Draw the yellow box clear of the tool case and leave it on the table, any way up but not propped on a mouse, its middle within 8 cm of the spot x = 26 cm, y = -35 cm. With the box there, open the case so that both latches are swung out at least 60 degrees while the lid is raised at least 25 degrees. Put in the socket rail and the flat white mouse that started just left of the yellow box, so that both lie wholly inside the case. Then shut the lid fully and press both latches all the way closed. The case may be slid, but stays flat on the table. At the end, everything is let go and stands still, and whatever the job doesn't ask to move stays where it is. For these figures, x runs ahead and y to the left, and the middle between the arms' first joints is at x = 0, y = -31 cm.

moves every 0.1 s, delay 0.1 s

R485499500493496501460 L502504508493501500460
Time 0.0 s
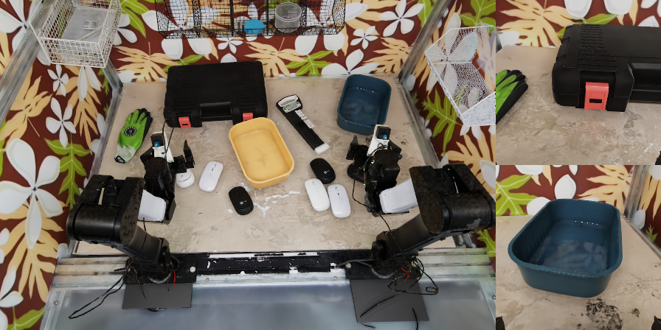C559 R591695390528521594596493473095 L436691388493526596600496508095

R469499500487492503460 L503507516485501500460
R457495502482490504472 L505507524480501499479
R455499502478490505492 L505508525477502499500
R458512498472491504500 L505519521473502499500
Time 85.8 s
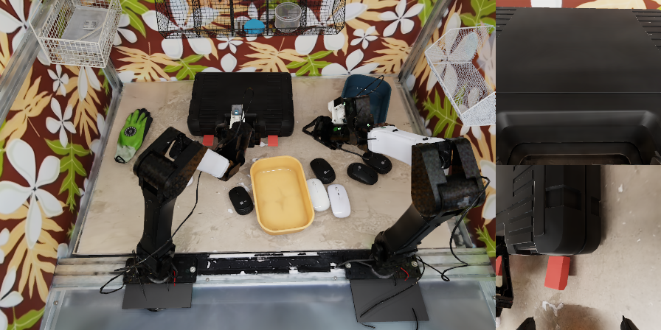C559 R541699396447569549577564493056 L490700415507540591600497494089

L498458531511500503506
L498457531512500502506
L498457531512500502506
L498456531512500502506
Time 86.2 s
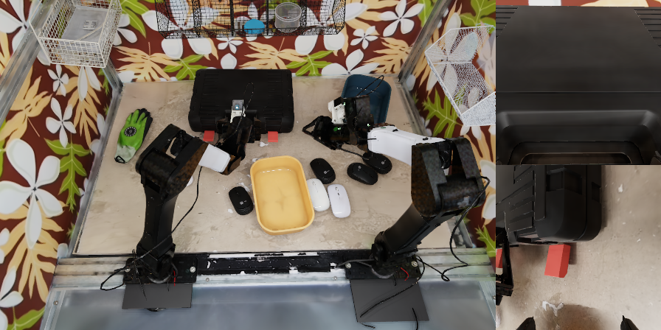C559 R541699396447569549577564493056 L491700420507541591600498494089

L497466524512500502506
L497475517513500502506
L496479513513500502506
L496484510512500502506
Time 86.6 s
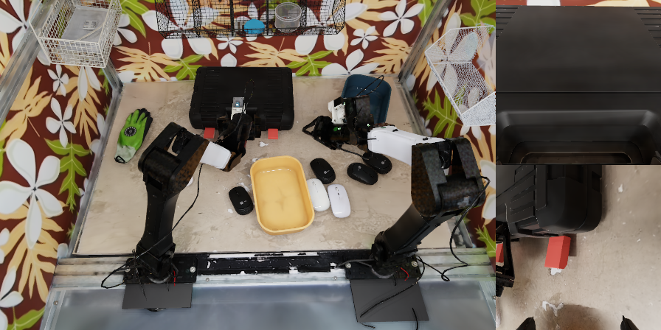C559 R541699396447569549577564493056 L491700422507540591600498494089

L496489507510500502506
L495492505509500502506
L495495504507499502506
L495497503506499503506
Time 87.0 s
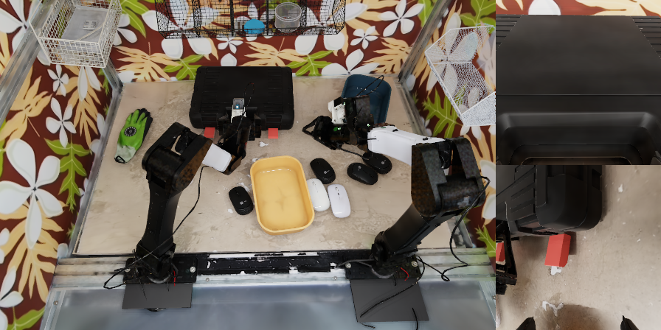C559 R541699396447569549577564493056 L491700422507534594600498494089

L494500503504499503506
L495503502503500503506
L495506501502500503506
L495507501501500503506
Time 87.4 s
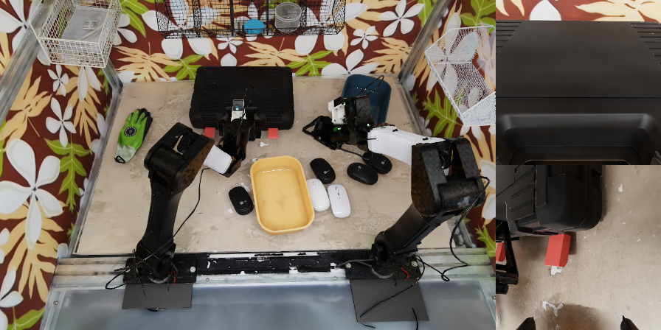C559 R541699396447569549577564493056 L491700422507531595600497494089

L494507501501499503506
L494507501500499503506
L494507501499499503506
L494507501499499504506
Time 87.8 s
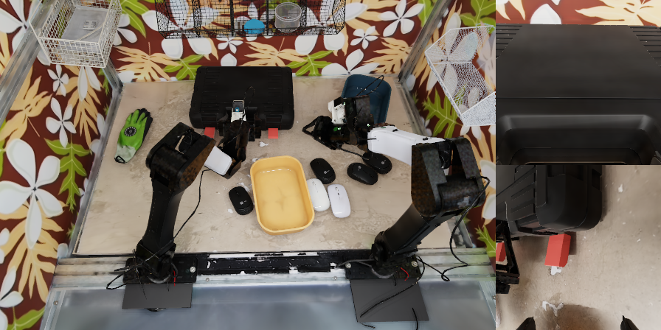C559 R541699396447569549577564493056 L491700422507529595600497494089

L494507501498499504506
L494507501498499504506
L495507501498500504506
L495507501498500504506
L497503499499500502496
L500499498500500500500
L500499498
L500497499501501503500
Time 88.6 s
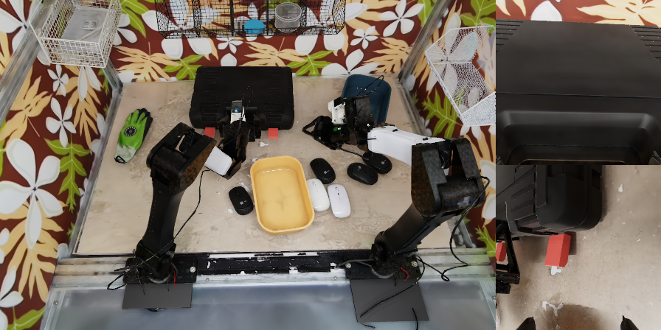C559 R541699396447569549577564493056 L491701422507530595600493495087

L500496499501501505500
L500496499501501506500
L500496499501501506500
L500496499501501507500
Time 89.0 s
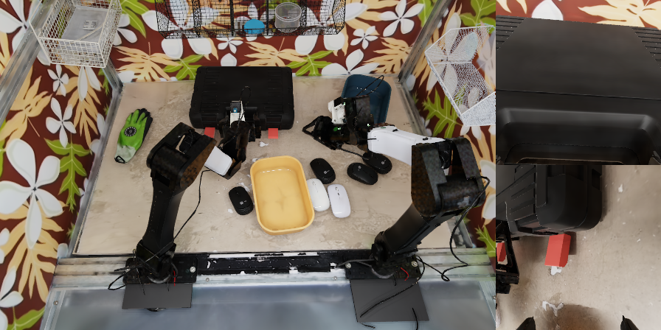C559 R541699396447569549577564493056 L491701422507530595599491495087

L500496499501501506500
L500496499501501506500
L499496499501501504500
L499497499501501503500
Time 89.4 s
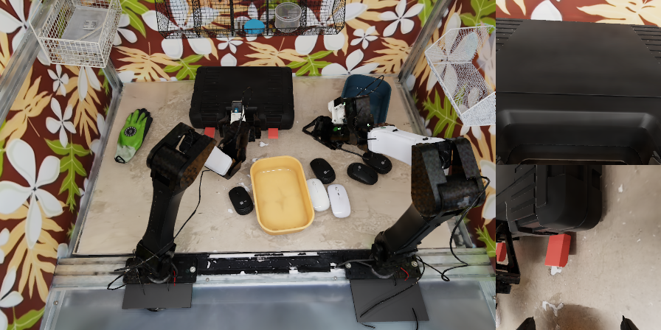C559 R541699396447569549577564493056 L491701422507530595600495494087

L499496500
L501494500
L501494501
L501494501
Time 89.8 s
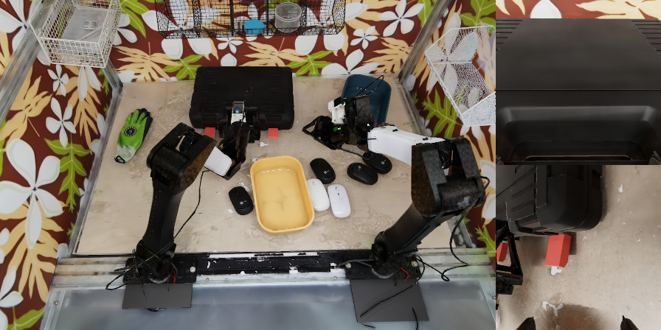C559 R541699396447569549577564493056 L491702422507530595600498494087

L500494501
L501494501
L501494501
L501495501
L500495501
L500496500
L500498500
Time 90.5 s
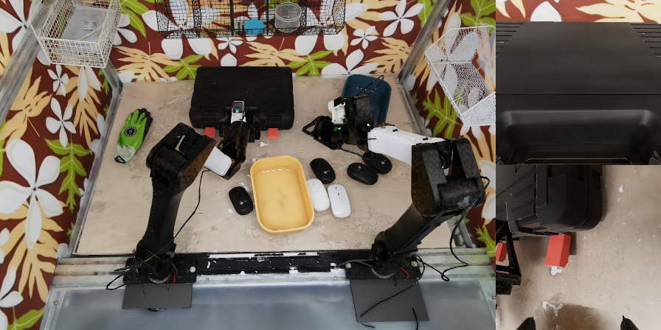C559 R541699396447569549577564493056 L491700422507529595600498494087

hold
hold
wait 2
L499497487
L499492474
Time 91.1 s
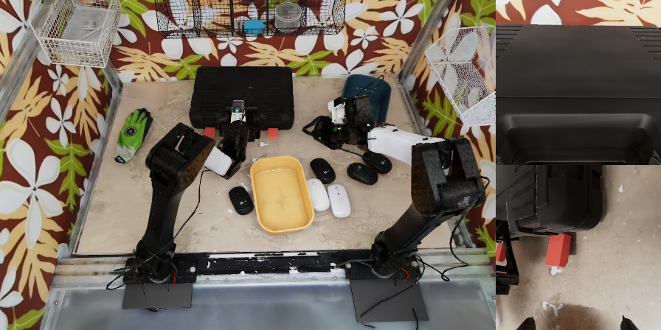C559 R541699396447569549577564493056 L491700422507529595600497493087

L494489469498500498469
L493486471497500496469
L485492483492501493484
L479502490485503491500
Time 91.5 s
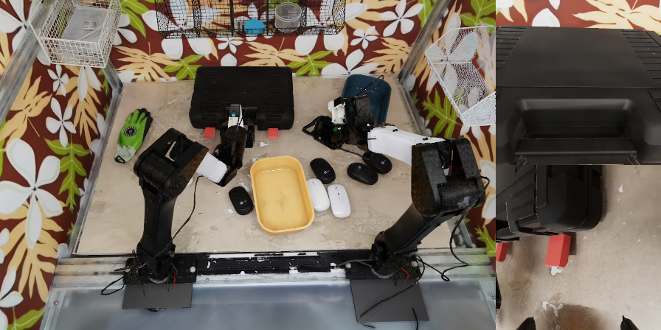C559 R541699396447569549577564493056 L490694413510529595599494491057

R487500506499501500500 L478511495481506490500
R473501511 L475518497478507490500
R468502514 L482522495479507492500
R463509514498503501500 L487524492478509492500
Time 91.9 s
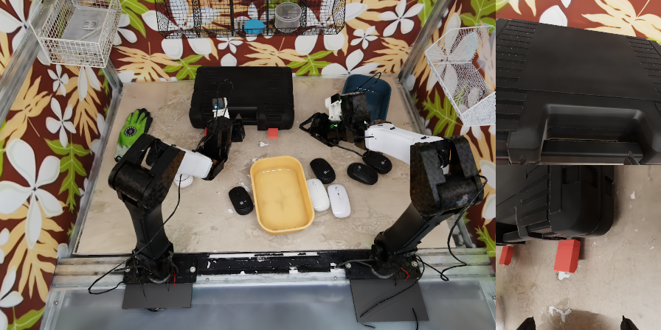C559 R537696398447568550577564495056 L482690413517537591598481490057

R465512516497505500500 L488523491478510491500
R468511517498505500500 L487519493480508491500
R471514517499505501500 L484514495480508489500
R476520516499505501500 L485511496479510488500
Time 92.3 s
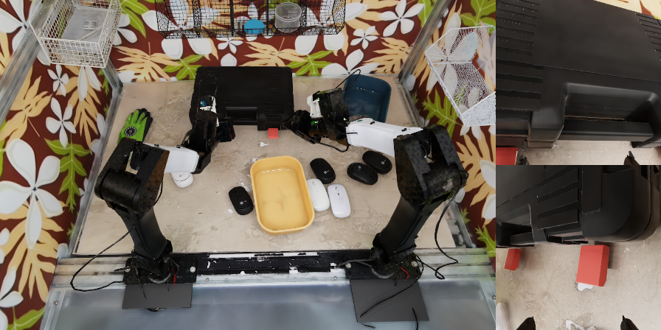C559 R523698402447569549577564494056 L475694412528551581594468488057

R485532512499504500500 L482507497477511486500
R491540509499503500500 L481504496477511484500
R496530506 L483505493476512483500
R498520503 L485507490475513483500
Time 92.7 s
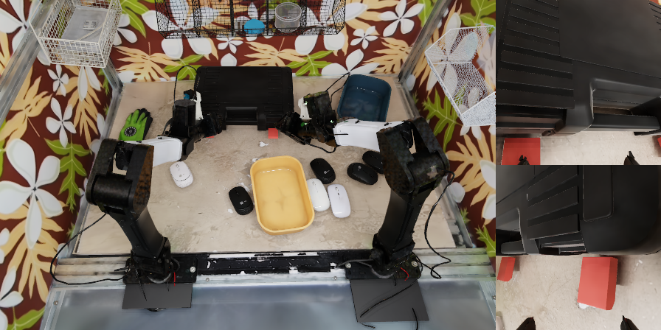C559 R520705405448569549577563492056 L467693413539559571588455489057

R499514499 L486508489474514483500
R499513498 L485511488473514483500
R500515496 L488523487474513485500
R500516495497501499500 L491532484475513486500
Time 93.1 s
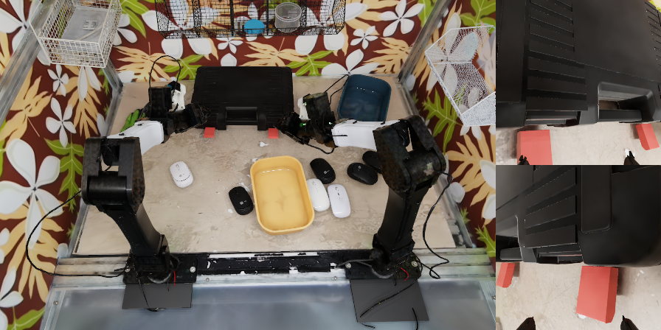C559 R519705407447568551576564493056 L459689415554562557579439491057

R500515495497501499500 L499530483481510490500
R500512496 L504527486486508493500
R500505498 L506522490492506496500
L504521494494504497500
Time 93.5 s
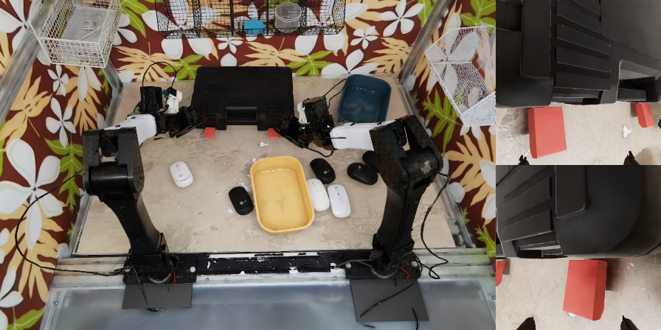C559 R519709405449570550577563490056 L457696412563564544572431496057

L503523496495503498500
L502523497495503498500
L502524497496503499500
L502525496496503499500
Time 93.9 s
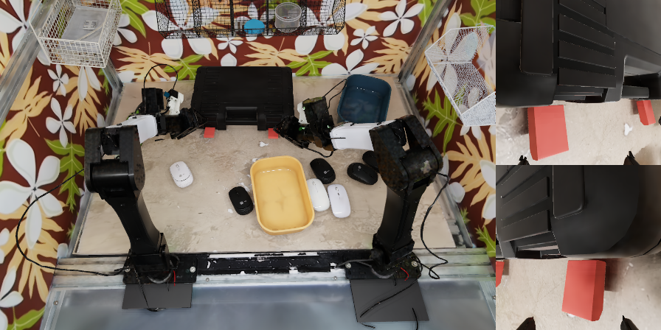C559 R519709405449570550577564490056 L458698412564564542572430496057

L502523496496502499500
L502521495496502499500
L501518495496502499500
L501517495496502499500
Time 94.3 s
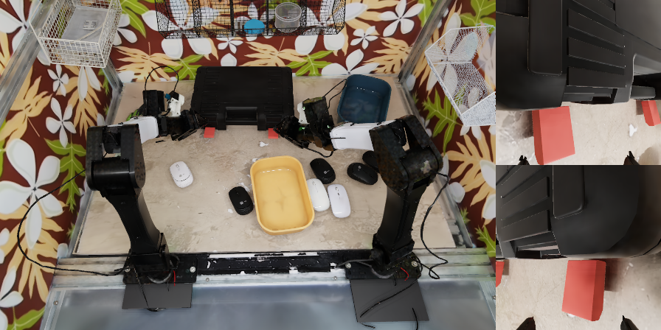C559 R519709405449570550577564490056 L458700412564564543572430496057

L502517495495502499500
L502517495495502499500
L501515495496502499500
L501509496497502499500
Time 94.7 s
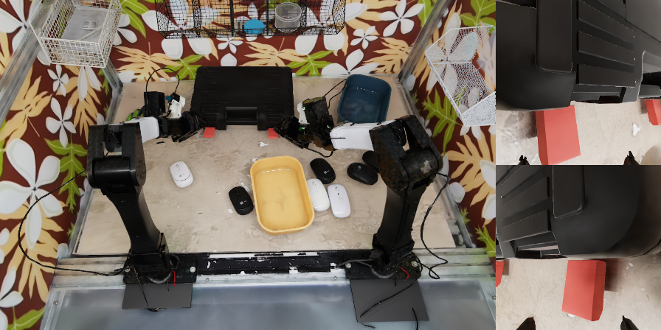C559 R519709405449570550577564490056 L458703412565564541571430497057

L500503497
L500501498
L499501498
hold
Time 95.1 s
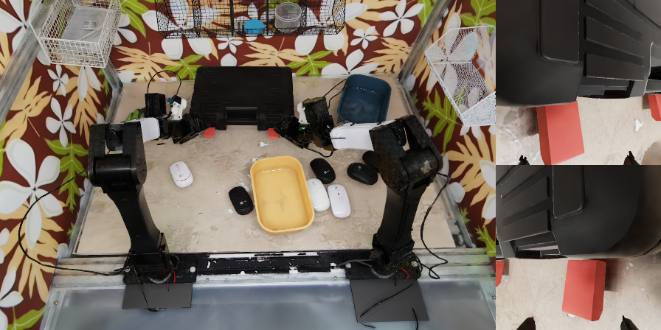C559 R519709405449570550577564490056 L459704411566564539571429496057

hold
hold
hold
hold
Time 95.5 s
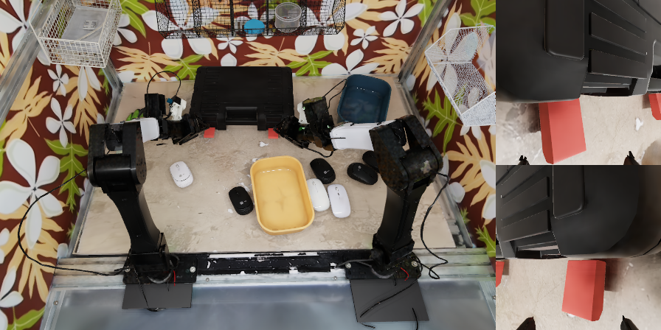C559 R519709405449570550577564490056 L458704411566565538571429497057

hold
R497504502 L499505501
R494509504 L498512501
R493514506 L499516501
R494517509 L501516502
R495513511 L503512504
